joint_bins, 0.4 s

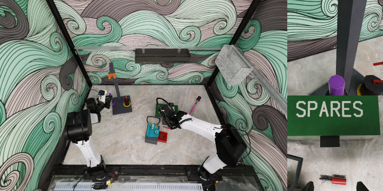R joints 41 93 61 -37 23 44, 312 -122 94, 52 -9 -85, -13 -99 2, 53. L joints 14 110 47 51 40 7, 488 310 137, 88 -45 -15, -45 -89 1, 13. Camera -123 49 879, 64 1 -77, 0 -100 0

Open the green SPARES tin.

125 133 126 137 128 124 146 128 127 129 125 128 130 0
